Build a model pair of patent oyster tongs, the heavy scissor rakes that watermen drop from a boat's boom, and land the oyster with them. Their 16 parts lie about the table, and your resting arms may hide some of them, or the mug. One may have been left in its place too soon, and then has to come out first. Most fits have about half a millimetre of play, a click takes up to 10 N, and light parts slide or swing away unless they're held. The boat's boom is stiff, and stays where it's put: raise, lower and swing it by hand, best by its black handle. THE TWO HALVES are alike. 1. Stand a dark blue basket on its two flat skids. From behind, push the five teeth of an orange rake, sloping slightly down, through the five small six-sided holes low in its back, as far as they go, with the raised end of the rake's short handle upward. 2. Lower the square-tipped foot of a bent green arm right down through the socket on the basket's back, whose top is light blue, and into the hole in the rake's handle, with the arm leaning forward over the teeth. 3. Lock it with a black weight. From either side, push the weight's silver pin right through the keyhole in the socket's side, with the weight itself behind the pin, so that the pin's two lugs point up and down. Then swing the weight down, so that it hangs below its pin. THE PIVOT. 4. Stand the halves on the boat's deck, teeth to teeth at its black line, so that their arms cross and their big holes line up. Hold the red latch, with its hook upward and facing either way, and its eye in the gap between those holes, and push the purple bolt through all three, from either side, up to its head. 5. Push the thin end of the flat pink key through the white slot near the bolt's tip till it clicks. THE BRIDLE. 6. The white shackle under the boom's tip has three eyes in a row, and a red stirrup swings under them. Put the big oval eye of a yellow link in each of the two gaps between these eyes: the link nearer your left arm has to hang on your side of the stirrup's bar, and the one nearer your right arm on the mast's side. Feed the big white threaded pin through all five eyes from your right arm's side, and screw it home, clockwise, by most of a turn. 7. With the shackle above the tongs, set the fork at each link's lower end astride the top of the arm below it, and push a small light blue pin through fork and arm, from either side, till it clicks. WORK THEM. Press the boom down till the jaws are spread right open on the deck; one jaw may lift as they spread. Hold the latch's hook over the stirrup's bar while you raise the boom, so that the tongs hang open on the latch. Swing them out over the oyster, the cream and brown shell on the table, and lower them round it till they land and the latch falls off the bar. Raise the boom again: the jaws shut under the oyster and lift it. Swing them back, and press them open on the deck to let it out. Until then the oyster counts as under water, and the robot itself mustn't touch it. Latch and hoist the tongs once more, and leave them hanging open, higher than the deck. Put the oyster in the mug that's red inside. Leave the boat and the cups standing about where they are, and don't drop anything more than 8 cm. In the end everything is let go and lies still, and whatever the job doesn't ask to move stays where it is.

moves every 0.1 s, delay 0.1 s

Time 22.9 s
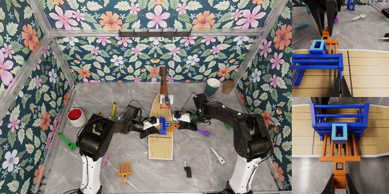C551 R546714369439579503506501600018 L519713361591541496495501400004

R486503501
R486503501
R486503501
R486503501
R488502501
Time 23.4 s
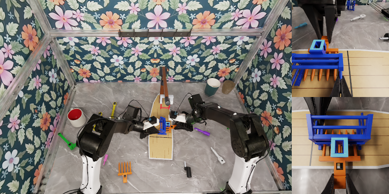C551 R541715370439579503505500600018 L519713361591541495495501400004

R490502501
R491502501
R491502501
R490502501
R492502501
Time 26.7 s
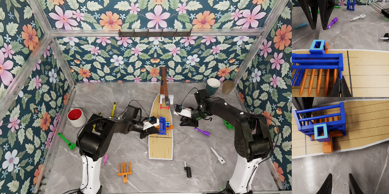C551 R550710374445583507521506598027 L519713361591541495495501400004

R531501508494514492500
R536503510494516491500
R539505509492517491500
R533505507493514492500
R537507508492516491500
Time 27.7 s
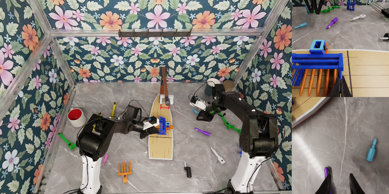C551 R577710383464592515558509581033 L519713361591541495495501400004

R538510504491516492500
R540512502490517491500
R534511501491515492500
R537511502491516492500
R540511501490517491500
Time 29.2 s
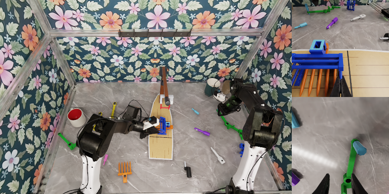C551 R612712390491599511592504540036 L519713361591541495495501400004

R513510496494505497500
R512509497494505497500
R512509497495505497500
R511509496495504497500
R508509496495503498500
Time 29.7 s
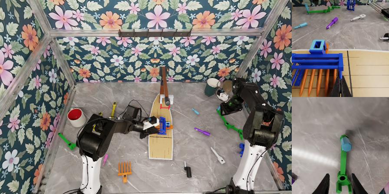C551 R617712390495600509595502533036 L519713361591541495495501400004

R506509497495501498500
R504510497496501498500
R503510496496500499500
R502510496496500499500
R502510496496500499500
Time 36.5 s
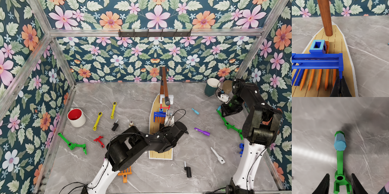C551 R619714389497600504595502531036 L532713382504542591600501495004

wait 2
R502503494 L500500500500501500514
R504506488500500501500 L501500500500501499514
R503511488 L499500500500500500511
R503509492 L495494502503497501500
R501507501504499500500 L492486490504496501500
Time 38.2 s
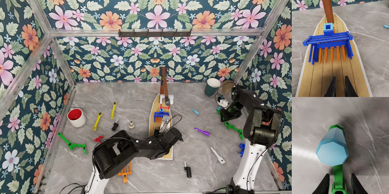C551 R620724386496600504596503529036 L524712369512552585598506483016

L470467503499526509500
L474470500500529509500
L477471498501530509500
L480471496503531508500
L483470494505532508500
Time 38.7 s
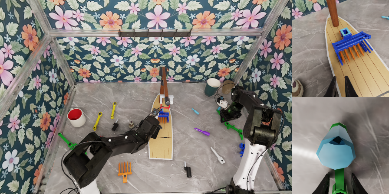C551 R620725386496600504595503530036 L509704371529559576589512457016

L485470493507533507500
L487470492509533506500
L489470490511533505540
L491470489512533504540
L494469488514533503540
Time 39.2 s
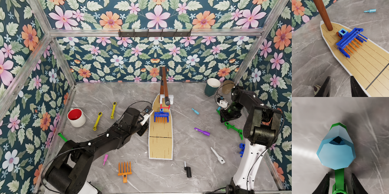C551 R620725386496600504595503530036 L501697371549559564569519430045

L496468487515532502530
L498466487517532501521
L500464487519531500506
L502460488522530499500
L504457488524529498500
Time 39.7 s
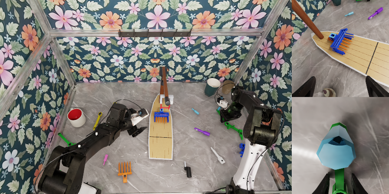C551 R620725386496600504595503530036 L497692368566555551544526414084

L506454489526528496500
L506453489527527496500
L507454489527526495500
L508454488528525495500
L509456488528523494500
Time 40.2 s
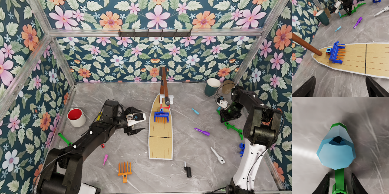C551 R620725386496600504595503530036 L497684363582543537516544412084

L509459488527521494500
L508461490525517494500
L505465495521512495500
L504467497519509496500
L504468498518508496500
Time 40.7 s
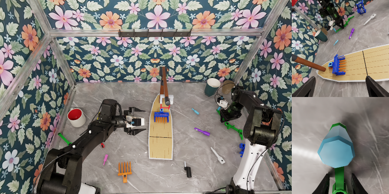C551 R620724386496600504595503530036 L500678359591533526502558419084

L504468497518508496500
L504468497519508495500
L504469497519508495500
L503471498517507496500
L502475499514505497500
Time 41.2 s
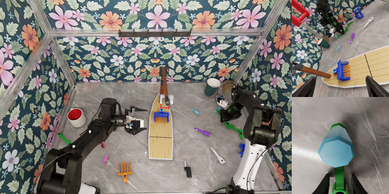C551 R620724386496600504595503530036 L502674358594527521497567425084

L501478500511503498500
L500479501510502498500
L500480501509501498500
L500480501509501498500
L500482501508501498500
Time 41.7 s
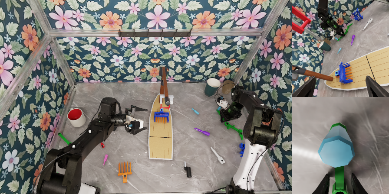C551 R620724386496600504595503530036 L502673358595526520496570429084

L500486501506500499500
L499493501503500499500
hold
hold
L500502500
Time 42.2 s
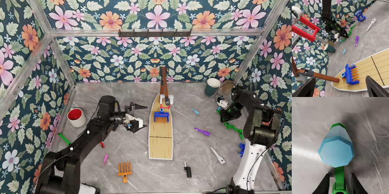C551 R620724386496600504595503530036 L502668358595522521497575434084

L500503500
L500502500
L500502500
L500502500
L500502500
L500502500
L500502500
R500500500500500500464 L500502500
R500500500500500500464 L500502500
R500500500500500500484 L500502500
R500500500500500499490 L500502500
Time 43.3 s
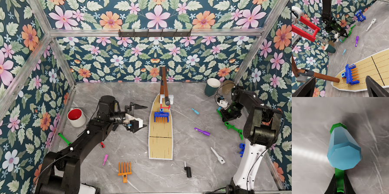C551 R620724386496600504595503530011 L502668358595522521497575434084

R500500500500500499490 L500502500
R501500500500500500490 L500502500
L500502500
L500502500
L500502500
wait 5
R500488500
R500476500
R499470501
R499468504
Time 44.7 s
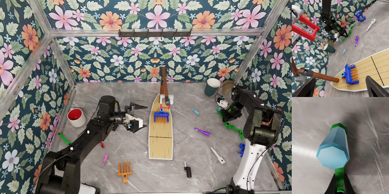C551 R620723385495600502595504530011 L502668358595523521497574433084

R493473506506499501490
R487480506508498503490
R475481510514496507490
R465480516519493510490
R458478522523491513490
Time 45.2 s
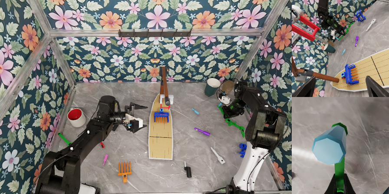C551 R617714385493599510595504531011 L502668358595523521497574433084

R455475528526490514490
R455474529528489514490
R455474528528488514490
R454472527528487515490
R454470528528486515490
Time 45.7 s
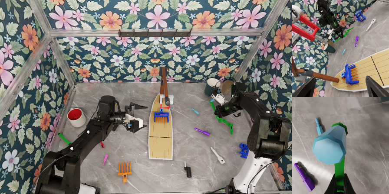C551 R601707389475592532590509543012 L502668358595523521497574433084

R454468526528485515490
R453467523528484515490
R453465520528484515490
R452464518528483514490
R452463516528482514490
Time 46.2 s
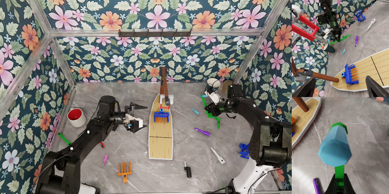C551 R586699393455575548580511559012 L502668358595523521497574433084

R453462514528481514490
R454462511527481514490
R454461508527480514490
R454461505527479514490
R454461502527479514490
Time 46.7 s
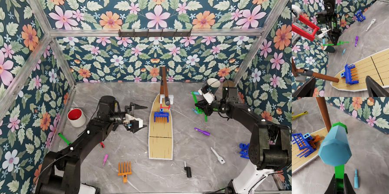C551 R570691394434554553565506576012 L502668358595523521497574433084

R455461499527479513490
R456462496526478513490
R457463493525478512490
R459466491525477512490
R460472488523477511490
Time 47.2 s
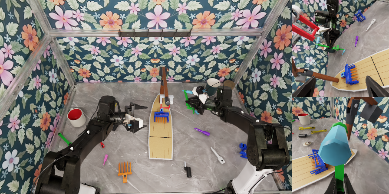C551 R554680392416531545545492589012 L502668358595523521497574433084

R460478486522476510490
R462485485520477509490
R464489484519477509490
R469490484517479508490
R473492484516481506490
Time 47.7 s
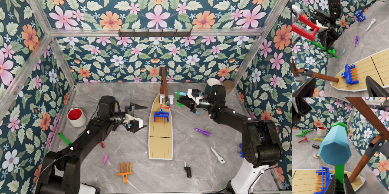C551 R540672387404512526523473594012 L502668358595523521497574433084

R475494486514483505490
R475495487513485504490
R473499490510488504490
R472501492508491503490
R471502494506493502490
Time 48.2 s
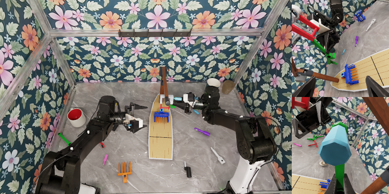C551 R531670380401505509507462592012 L502668358595523521497574433084

R473503496504495502490
R477504499503497501490
R481505502
R484505504502500501490
R488505507
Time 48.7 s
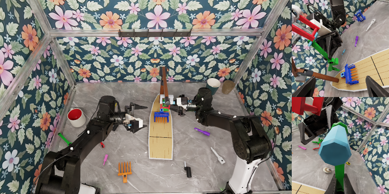C551 R522670375400504501500460592012 L502668358595523521497574433084

R490506506
R492507505
R493508503
R494511501
R496513499
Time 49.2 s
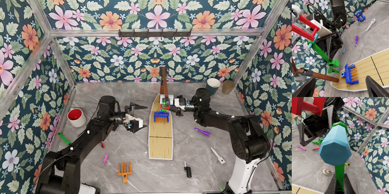C551 R520671375400504501500458591012 L502668358595523521497574433084

R496513500
R496510502
R496507504
R496507504
R496508504
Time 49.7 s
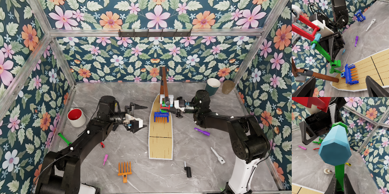C551 R520672374400503501500458591012 L502668358595523521497574433084

R497508503
R498506502
R499503501
hold
hold
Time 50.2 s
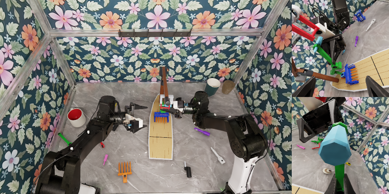C551 R519674374400503503501458591012 L502668358595523521497574433084

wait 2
R500502500
R501503500
R501504500500500501490
R501505500
R501505500
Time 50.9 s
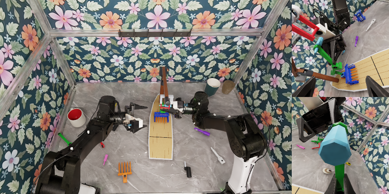C551 R519675375400503503501458591012 L502668358595523521497574433084

R501504500
R501503500
R501503500
R501505501
R501506500
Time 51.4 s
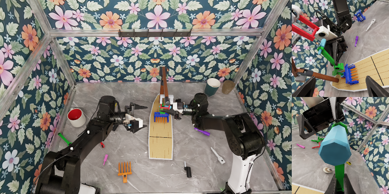C551 R519677375400502503502458591012 L502668358595523521497574433084

R501506500
R501506500
R501503500
hold
hold
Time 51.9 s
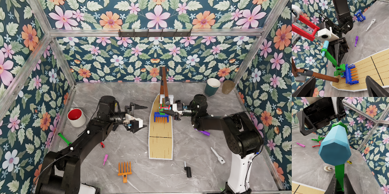C551 R519679375400502503502458591012 L502668358595523521497574433084

hold
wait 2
R501501500
R501503501
R501504500501500501490
R500506500
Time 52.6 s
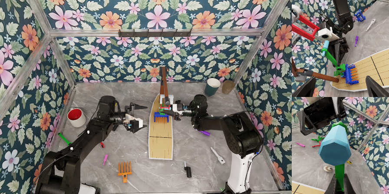C551 R519679375400502503502457590012 L502668358595523521497574433084

R501506500
R500505500
R500504499502500500490
R500505499
R500507498502500500490
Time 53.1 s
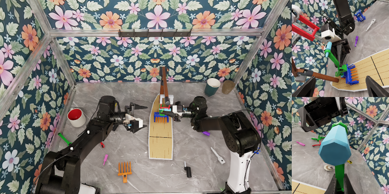C551 R519682374400501503502457590012 L502668358595523521497574433084

R500508498503500500490
R500508498503500500490
R500507499504500500490
R499508499503500499490
R499509499503500499490
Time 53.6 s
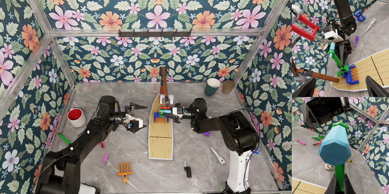C551 R519684374400501503502455590012 L502668358595523521497574433084

R499509499
R499511499502500500490
R499513499
R499514498501500499490
R499513499
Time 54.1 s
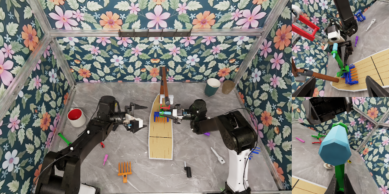C551 R519685374400500503503451587012 L502668358595523521497574433084

R499512499
R499512499497500498490
R499511499497500498490
R499511499496500498490
R500510500496500499490
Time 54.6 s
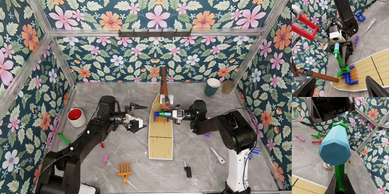C551 R519686373400500503502448586012 L502668358595523521497574433084

R500510500495500499490
R500509500495500499490
R500508500495500499490
R500508500495500499490
R500508500495500499490
R500508500495500499490
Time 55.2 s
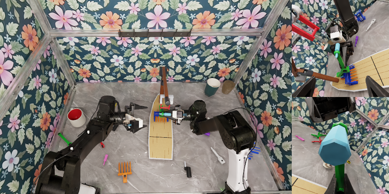C551 R519686373400500503502447585012 L502668358595523521497574433084

R500508500495500499490
R500508500495500499490
R500508500495500499490
R500508500495500499490
R500508500495500498490
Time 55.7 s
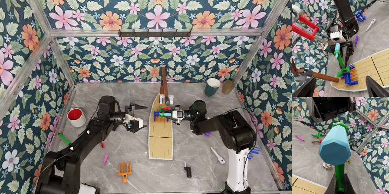C551 R519686373400500503503447585012 L502668358595523521497574433084

R500508500495500498490
R500504500496500499490
R500500500498500499490
R500496500
R500493500500500500490
R500493500
R500493500
R500493500
R500493500
R500493500
R500494500
R500494500
R500494500
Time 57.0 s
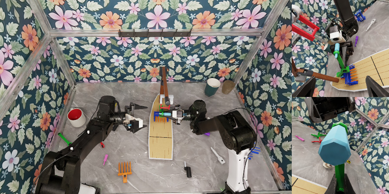C551 R519686373400500503503448585011 L502668358595523521497574433084

R500494500
R500495500
R500495500
R500495500
R500495500
R500495500
R500496500
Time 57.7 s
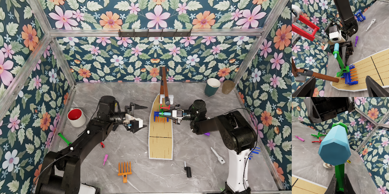C551 R519686373400500503503449586011 L502668358595523521497574433084

R500496500
R500496500
R500497500
R500497500
R500497500
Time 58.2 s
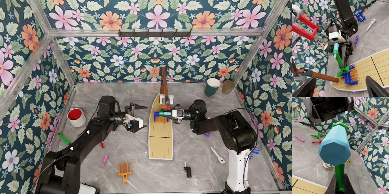C551 R519686374400500503503450586011 L502668358595523521497574433084

R500497500
R500497500
R500497500
R500498500
R500498500
R500498500
R500498500
R500498500
R500496501500500500490
R500494502498500500490
R500492503496501500490
R500491504496501499490
R500492504
R499494504
R500496503
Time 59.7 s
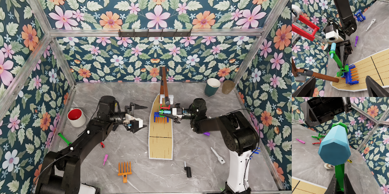C551 R519684374400501503502454589012 L502668358595523521497574433084

R500497503
R500496502
R500496502
R500496502
R500496502
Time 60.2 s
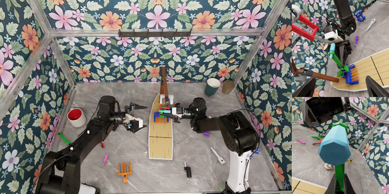C551 R519684374400502503502455589012 L502668358595523521497574433084

R500497501
R500498501
hold
hold
hold
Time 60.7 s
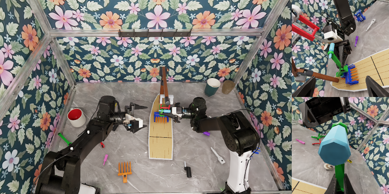C551 R519683374400502503502455589012 L502668358595523521497574433084

R500501501500500501490
R501504501
R501506501499500500490
R501510501
R501514500497500500490
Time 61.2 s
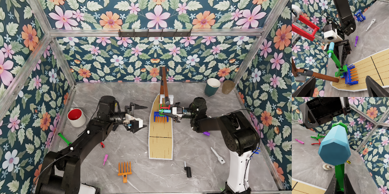C551 R519683374400501503502452588012 L502668358595523521497574433084

R501517500497500500490
R500520500497500499490
R500524499496500499490
R501525500495500499490
R501523499495500499490
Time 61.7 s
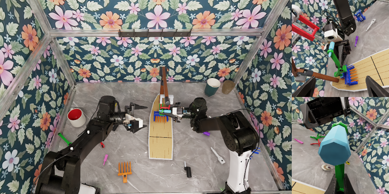C551 R519682374400500503503450587012 L502668358595523521497574433084

R501522499494500498490
R501521499494500498490
R501521499494500498490
R501521499494500498490
R501519499494500498490
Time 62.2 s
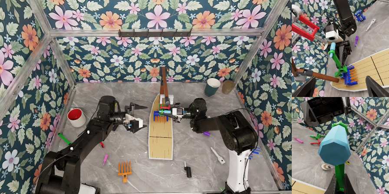C551 R519684374400500503503450587012 L502668358595523521497574433084

R501514498495500499490
R501510498496500499490
R501509499495500499490
R500509499495500499490
R500508499495500499490
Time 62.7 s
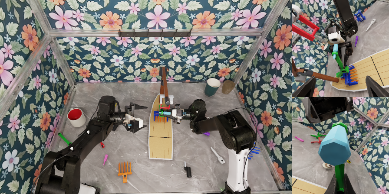C551 R519686374400500503503450586012 L502668358595523521497574433084

R500508499495500499490
R500507500495500499490
R500498501
R500497501
R500497501
